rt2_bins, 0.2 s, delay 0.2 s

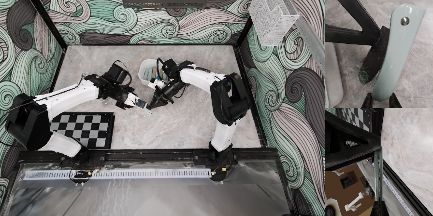R 203 -11 148, -43 73 -53, 10 -55 -83, 1. L 236 58 120, 9 -55 -83, -83 42 -37, 20. Camera -174 -45 847, 47 -2 -88, -1 -100 1

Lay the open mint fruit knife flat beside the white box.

0 126 126 129 131 115 108 255 118 131 124 127 147 156 255
